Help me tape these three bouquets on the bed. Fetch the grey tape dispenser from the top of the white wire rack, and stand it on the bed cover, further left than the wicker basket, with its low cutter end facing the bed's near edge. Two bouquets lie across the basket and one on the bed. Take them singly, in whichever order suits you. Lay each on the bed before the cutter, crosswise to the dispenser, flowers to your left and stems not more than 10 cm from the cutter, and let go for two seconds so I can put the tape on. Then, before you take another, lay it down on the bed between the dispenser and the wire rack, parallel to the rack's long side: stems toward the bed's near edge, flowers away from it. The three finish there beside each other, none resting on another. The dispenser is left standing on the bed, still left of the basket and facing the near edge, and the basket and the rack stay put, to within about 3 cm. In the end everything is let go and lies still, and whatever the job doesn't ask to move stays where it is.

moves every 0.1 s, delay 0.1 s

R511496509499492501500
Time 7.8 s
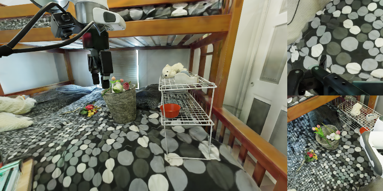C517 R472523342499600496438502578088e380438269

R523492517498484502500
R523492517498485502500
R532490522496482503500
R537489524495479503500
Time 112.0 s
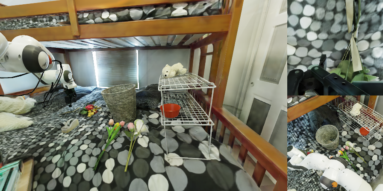C517 R353595481495599510486490599088e384497363

R497551516504499501500
R496544519504500501500
R496537520505500501500
R496527520505500501500
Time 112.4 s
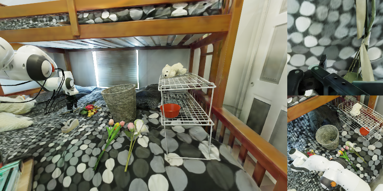C517 R353608481495599509485490598088e384505364

R497520518505500501500
R497514517505500501460
R498509515504500501460
R499507514504500501460
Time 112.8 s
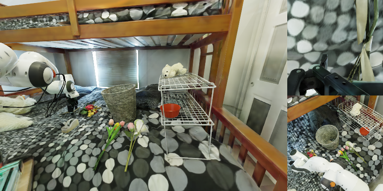C517 R352612483495599510485489598081e383511365

R499506512504500500460
R499507510503500500460
R499507510503500500460
R499506509503500500460
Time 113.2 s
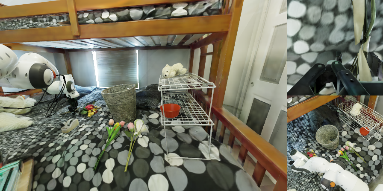C517 R352613484494599511485489598041e383512365

R500503509503500500464
R501504506502500500472
R502504504501500500472
R502504502501500500472
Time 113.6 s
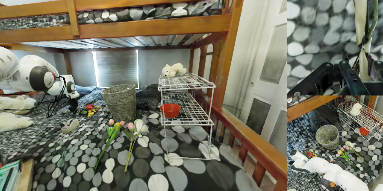C517 R351613485494599513485487598028e383515365

R502504501
R502503500
R502503500
R502503500
R502489497
R501475494
R501452490
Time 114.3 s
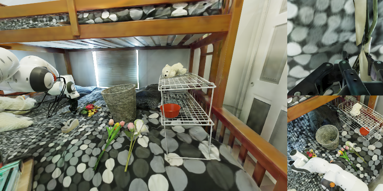C517 R351613486494599513485486598028e383514365

R500430484
R502435483
R503451481
R505472480496501499490
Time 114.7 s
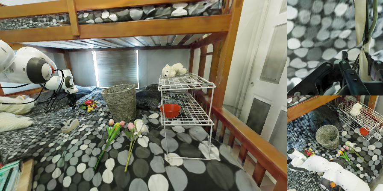C517 R350600487493598516484483597028e383506364

R505488480496502499490
R505493482496502500490
R504492485497502500490
R503490487
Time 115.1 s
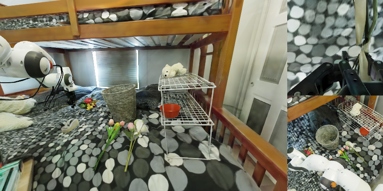C517 R351598485494599515484484597028e383500364

R501492488
R499498489
R498504490
R499508493
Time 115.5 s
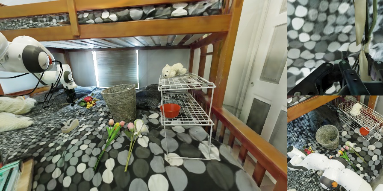C517 R351593484494599514485485598028e384495363

R500508497
R501505501
R500502504
R500500505
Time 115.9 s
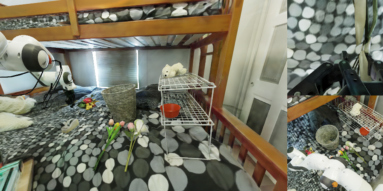C517 R351595481494599512485487598028e385494362

R499500505
R499500504
R499501503
R499501503
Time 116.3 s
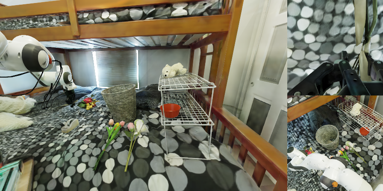C517 R351595482494599513485486598028e385494362

R499501503
R499501503
R499501503
R499502502
R499502501
R500502501
hold
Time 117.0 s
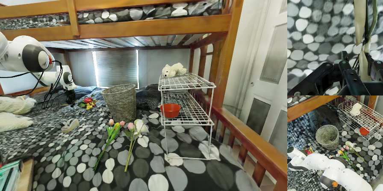C517 R351595482494599513485486598028e385495363

hold
hold
hold
hold
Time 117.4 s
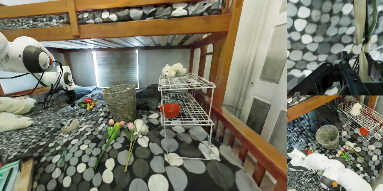C517 R351595483494599514485485598028e385495363

hold
R500494490499492499490
R499488482499483499490
R500483475498476500490
R502478468498473500490
R505475464498472500490
